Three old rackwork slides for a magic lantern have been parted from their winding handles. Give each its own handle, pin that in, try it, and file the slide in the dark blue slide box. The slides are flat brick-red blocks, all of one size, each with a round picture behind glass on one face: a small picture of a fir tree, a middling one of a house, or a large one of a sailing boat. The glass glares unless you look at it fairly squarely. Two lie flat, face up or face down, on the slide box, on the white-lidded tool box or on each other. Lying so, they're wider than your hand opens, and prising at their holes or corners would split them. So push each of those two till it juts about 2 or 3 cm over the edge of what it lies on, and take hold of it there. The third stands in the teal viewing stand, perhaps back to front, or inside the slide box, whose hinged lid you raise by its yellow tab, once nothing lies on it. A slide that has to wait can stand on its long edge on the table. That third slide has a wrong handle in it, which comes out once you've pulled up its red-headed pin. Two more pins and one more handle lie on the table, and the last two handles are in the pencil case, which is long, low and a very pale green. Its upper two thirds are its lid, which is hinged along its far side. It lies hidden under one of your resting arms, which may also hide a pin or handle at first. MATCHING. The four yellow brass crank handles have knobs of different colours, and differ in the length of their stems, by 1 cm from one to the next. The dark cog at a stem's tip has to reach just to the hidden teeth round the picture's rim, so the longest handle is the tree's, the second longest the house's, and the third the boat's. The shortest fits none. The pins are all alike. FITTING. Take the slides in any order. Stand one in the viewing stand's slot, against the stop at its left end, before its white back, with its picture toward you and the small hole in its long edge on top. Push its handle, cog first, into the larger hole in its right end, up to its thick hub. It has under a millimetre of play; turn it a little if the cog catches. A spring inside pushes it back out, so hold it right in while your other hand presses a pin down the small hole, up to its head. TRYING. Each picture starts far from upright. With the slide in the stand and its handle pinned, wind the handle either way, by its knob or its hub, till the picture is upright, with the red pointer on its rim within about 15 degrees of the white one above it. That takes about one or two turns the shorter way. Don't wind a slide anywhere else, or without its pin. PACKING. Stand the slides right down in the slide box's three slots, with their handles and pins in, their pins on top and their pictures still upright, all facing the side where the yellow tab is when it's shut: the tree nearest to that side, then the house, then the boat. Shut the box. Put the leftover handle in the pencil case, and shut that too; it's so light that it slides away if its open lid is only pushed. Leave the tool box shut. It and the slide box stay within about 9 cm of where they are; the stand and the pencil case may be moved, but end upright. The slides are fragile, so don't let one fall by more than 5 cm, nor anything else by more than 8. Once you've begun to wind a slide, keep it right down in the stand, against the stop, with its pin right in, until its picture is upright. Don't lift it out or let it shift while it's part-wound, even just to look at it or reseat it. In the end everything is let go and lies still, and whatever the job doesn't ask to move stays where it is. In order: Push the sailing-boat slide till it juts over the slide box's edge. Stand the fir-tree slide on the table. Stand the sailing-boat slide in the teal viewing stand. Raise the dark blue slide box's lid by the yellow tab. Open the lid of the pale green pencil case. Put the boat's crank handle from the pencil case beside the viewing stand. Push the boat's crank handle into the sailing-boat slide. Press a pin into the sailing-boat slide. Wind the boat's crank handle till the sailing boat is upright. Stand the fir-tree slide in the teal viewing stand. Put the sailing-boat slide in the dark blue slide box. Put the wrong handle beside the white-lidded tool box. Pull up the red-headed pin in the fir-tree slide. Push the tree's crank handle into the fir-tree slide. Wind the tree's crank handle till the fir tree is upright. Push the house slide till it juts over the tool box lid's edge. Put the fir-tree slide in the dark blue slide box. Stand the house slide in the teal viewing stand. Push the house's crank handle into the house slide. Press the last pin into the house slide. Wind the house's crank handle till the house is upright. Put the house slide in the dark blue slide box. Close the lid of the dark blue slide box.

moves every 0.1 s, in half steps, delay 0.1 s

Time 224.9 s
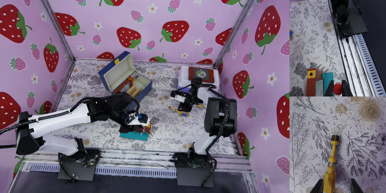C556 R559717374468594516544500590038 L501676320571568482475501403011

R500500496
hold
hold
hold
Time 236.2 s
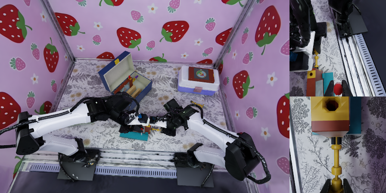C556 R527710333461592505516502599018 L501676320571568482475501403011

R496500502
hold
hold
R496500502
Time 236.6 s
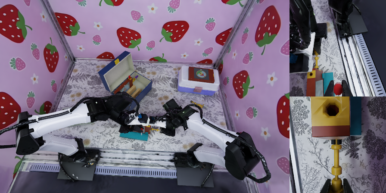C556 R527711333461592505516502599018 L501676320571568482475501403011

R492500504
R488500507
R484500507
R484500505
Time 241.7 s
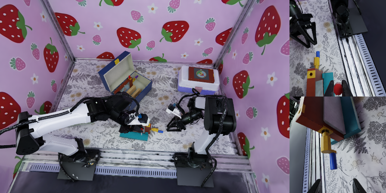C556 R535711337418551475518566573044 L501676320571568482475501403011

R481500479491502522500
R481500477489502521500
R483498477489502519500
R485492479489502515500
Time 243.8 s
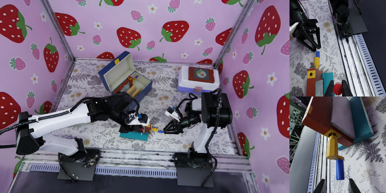C556 R531713333412538472510573568033 L501676320571568482475501403011

R487508513506506500500
R485508511506504500500
R485506511508504500500
R486506509510502499500
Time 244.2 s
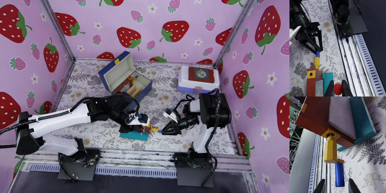C556 R528714332412538472511574566033 L501676320571568482475501403011

R486506507512502499500
R489504511512502501500
R493502514510502501500
R497500516510504501500
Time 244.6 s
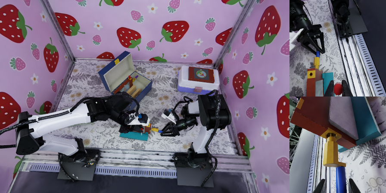C556 R527715330412538472511574567033 L501676320571568482475501403011

R499500516508502502500
R499498514508502502500
R499498514508502502500
R499498514508502500500
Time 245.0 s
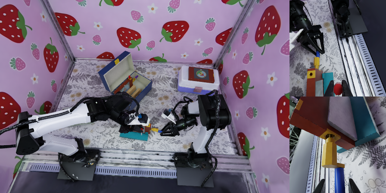C556 R526715331412538472511573567033 L501676320571568482475501403011

R499498512506502500500
R500498508
R500500504
hold
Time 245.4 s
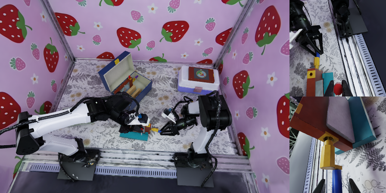C556 R526715332412539474511571569033 L501676320571568482475501403011

R500500502500500500477 L511494519500496502490
R500498502500500500477 L522488539500492502490
R500498500500500500488 L535482560500488500490
L538484574500484502490
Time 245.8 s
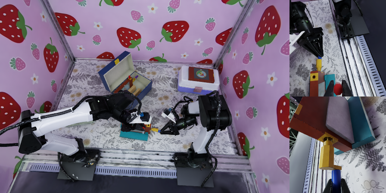C556 R526715332412539474511571570012 L504675323572567483476501403011

L532488568500486502490
L525512553500490502490
L514532537500492502490
L510544530500494502490
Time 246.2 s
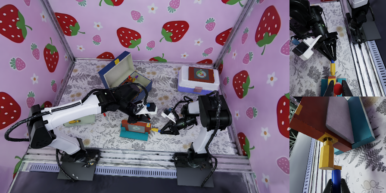C556 R526715333412539474511571570012 L510674332573568487482501402011

L505538522
R494500500 L501530516
R488498503496502500500 L497518510
R482498505 L496514508
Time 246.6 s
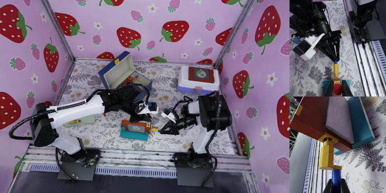C556 R526715333412539474511571569012 L511677335573567488483501401011

R480498505 L494516506
R482498505 L492516506
R482498505500502504500 L492516506
R482494507502502508500 L496510504
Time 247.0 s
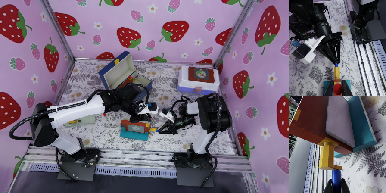C556 R524715333412540474512572569012 L511678335573568489484501401011

R482488507505502512500 L498504502
R486488507505502512500
R486486507507502512500
R486484509507502514500
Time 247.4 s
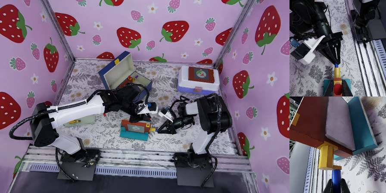C556 R523715333412540474512571569012 L510678335573568489485500401011

R486484509507502514500
R486484509505502514500
R486484509505502514500
R486484509505502514500
R486484509505502514500
R486484509505502514500
R486484509505502514500
R486484509505502514500
R486484509505502514500
R486484509505502514500
R486484509505502514500 L498504500
R486484509505502514500 L498506500500500498490
R486484509505502514500 L494508500
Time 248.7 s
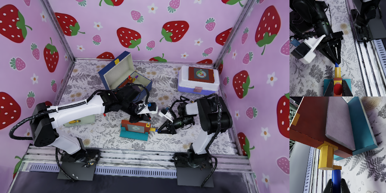C556 R523715333412540474512571569012 L510679336572568489485500401011

R486484509505502514500 L494506502
R486484509505502514500 L496496504
R486484509505502514500 L498494502
R486484509505502514500 L500490498
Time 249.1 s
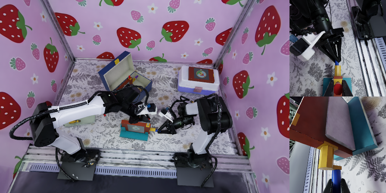C556 R523715333412540474512571569012 L509682336572569489485500401011

R486484509505502514500 L500488498
R486484509505502514500 L500488498
R486484509505502514500 L500488498
R486484509505502514500 L500488498
R486484509505502514500 L500488498
R486484509505502514500 L500490498
R486484509505502514500 L500492498
R486484509505502514500 L500496498
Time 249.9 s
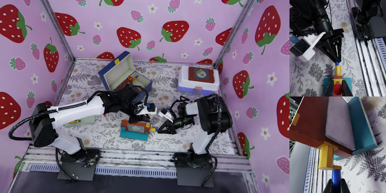C556 R523715333412540474512571569012 L509681336573568490485501401011

R486484509505502514500
R486484509505502514500
R486484509505502514500 L500504500
R486484509505502514500 L500506500
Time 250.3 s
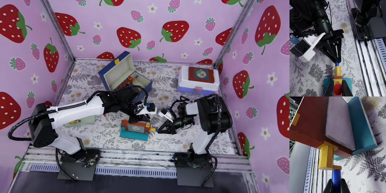C556 R523715333412540474512571569012 L509680336573568490485501401011

R486484509505502514500 L500510500
R486484509505502514500 L502512500
R486484509505502514500 L502512500
R486484509505502514500 L502512500
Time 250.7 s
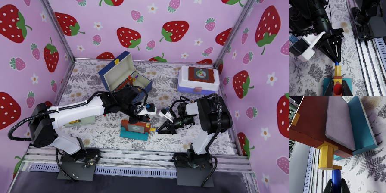C556 R523715333412540474512571569012 L509682336573567489485501401011

R486484509505502514500 L500510500
R486484509505502514500 L500508500
R486484509505502514500 L500506500
R486484509505502514500
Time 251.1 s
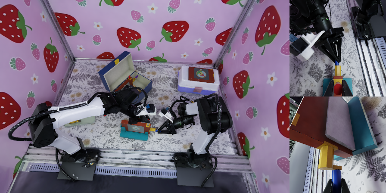C556 R523715333412540474512571569012 L509683336573567490485501401011

R486484509505502514500
R486484509505502514500
R486484509505502514500
R486484509505502514500
R487482511505502514500 L502510500
R487482511505502516500 L504518502
R487482513507502516500 L504526502
R487482513505502516500 L504530502
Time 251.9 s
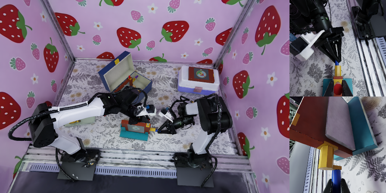C556 R523715333412540474512571569012 L509684336573567490485501401011

R485482513505502516500 L502534502
R487482513505502516500 L504536502
R487482513505502516500 L502536502
R485482513505502516500 L502538500
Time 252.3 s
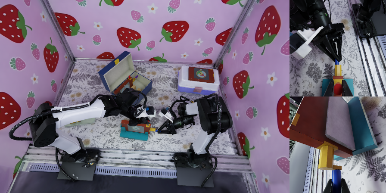C556 R523715333412540474512571569012 L509688336574567490485501401011

R485482513505502516500 L502530500
R487482513505502516500 L502526500
R487482513505502516500 L500522502
R485482513505502516500 L500522502
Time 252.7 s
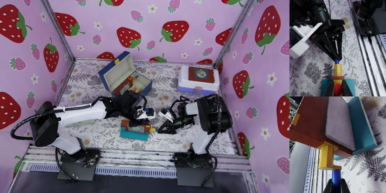C556 R523715333412540474512571569012 L509691336574566490485502401011

R485482513505502516500 L490534501497498510490
R487482513505502516500 L484544501495496516490
R487482513505502516500 L478550501493494520490
R485482513505502516500 L476550501493494522490
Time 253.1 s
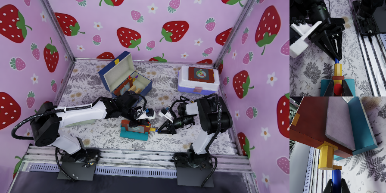C556 R523715333412540474512571569012 L509692336574567489485501401011

R487482513505502516500 L472552499493494522490
R487482513505502516500 L470554498493492524490
R485482513505502516500 L466556498493492526490
R485482513505502516500 L462560498491492528490
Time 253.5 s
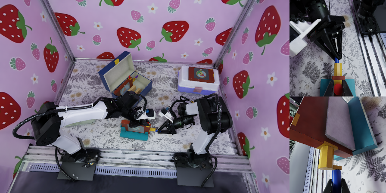C556 R523715333412540474512571569012 L509693336573567489485501401011

R487482513505502516500 L460566496492492530490
R487482513505502516500 L456570496490492533490
R487482513505502516500 L456570496490492533490
R485482513505502516500 L456570496490492533490
R487482513505502516500 L456570496492492532490
R487482513505502516500 L456570496492492532490
R485482513505502516500 L458568494490492531490
R485482513505502516500 L458568494492492530490
R487482513505502516500 L458568494492492532490
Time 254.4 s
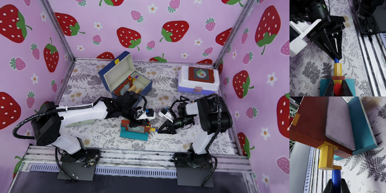C556 R523715333412540474512571569012 L509693336574567489484500401011

R487482513505502516500 L458568494492492532490
R485482513505502516500 L458568494492492532490
R487482513505502516500 L458568494492492532490
R493490510505500510500 L458568494492492532490
R498500506504500504500 L458568494492492532490
R502506504504500500500 L458568494492492532490
R508512502502500496500 L458568494492492532490
R503512486498498496500 L458568494492492532490
R498510470492496498500 L458568494492492532490
R496502460488498501500 L458568494492492532490
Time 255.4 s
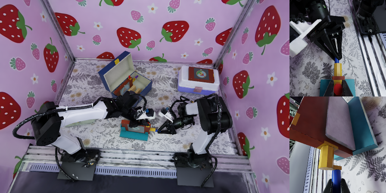C556 R523715333412540474512571569012 L509693336574566489484500401011

R494494456488498503500 L458568494492492532490
R494484460488500503500 L458568494492492532490
R494478462486500503500 L458568494492492532490
R495474474490500505500 L458568494492492532490
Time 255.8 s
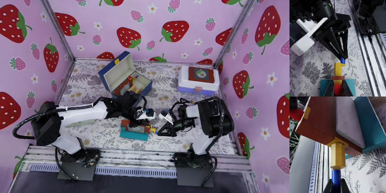C556 R522713329411538474511573568012 L509693336574566489484500401011

R495470482492500504500 L458568494492492532490
R500470492496500502500 L458568494492492532490
R502470502500500502500 L458568494492492532490
R503472510500502502500 L458568494492492532490
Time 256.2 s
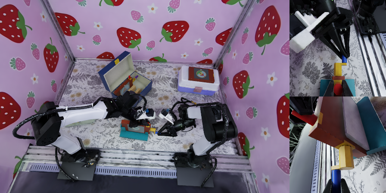C556 R522710329411539475511571569012 L509693336574566489484500401011

R503474516500502504500 L458568494492492532490
R503478524502502506500 L458568494492492532490
R504480530504502506500 L458568494492492532490
R504488534506500504500 L458568494492492532490
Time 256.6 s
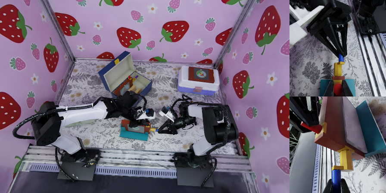C556 R522707331412540476512570570012 L509693336574566489484500401011

R504494538508500504500 L458568494492492532490
R506504544512500501500 L458568494492492532490
R508512548516500501500 L458568492492492532490
R508522544516500499500 L456568492490492533490
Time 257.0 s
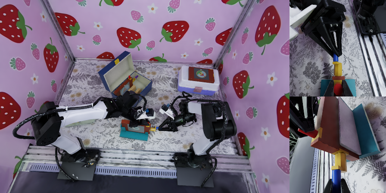C556 R523707335412541475512570571012 L509693336574566489485501401011

R510530540514500497500 L455568490490492533490
R507534526510502497500 L457568490490492533490
R503538516504500500500 L457568490490492533490
R500538504502500500500 L455568490490492533490
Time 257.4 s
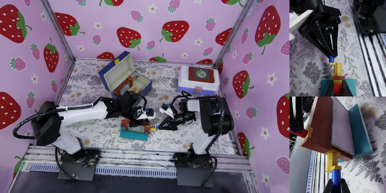C556 R523710337412541475512569571012 L509693336574566489485501401011

R498538494498500500500 L457568490490492533490
R497534484500498498500 L457568490490492533490
R497530478498498496500 L457568490490492533490
R496526470494498496500 L458568492490492533490
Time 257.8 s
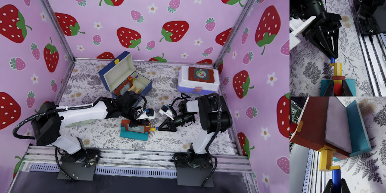C556 R523713336412541475512570571012 L509693336574566489485501401011

R496520464492498498500 L456568492490492533490
R494510462492498500500 L456568492490492533490
R494502464492500500500 L457568490490492533490
R494492462490500501500 L458568492490492533490
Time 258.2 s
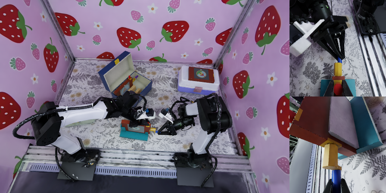C556 R522714331412538473511573567012 L509693336574566489485501401011

R494486462486500501500 L456568492490492533490
R494480470488500503500 L458568492490492533490
R493474474490500505500 L458568492492492532490
R495478482494498502500 L458568492492492532490
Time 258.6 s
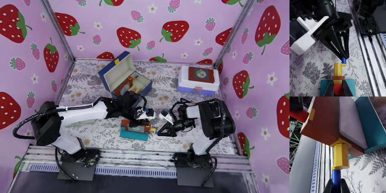C556 R522712329411538474511573567012 L509693336574566489485500401011

R497482488496498502500 L458568492492492532490
R500492492498498500500 L458568492492492532490
R500500496500498500500 L458568494492492532490
R502506500502498498500 L458568494492492532490
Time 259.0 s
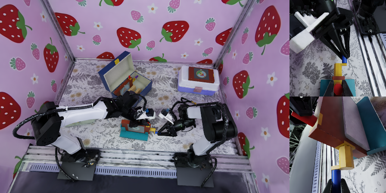C556 R522710329411538475511572568012 L509693336574566489484500401011

R502510504504498498500 L458568494492492532490
R502510502 L458568492492492532490
R502510502 L458568492492492532490
R502510502 L458568494492492532490
R502510502 L458568494492492532490
R502510502 L458568494492492532490
R502510502 L458568494492492532490
R502510502 L458568494492492532490
R502508502 L458568492492492532490
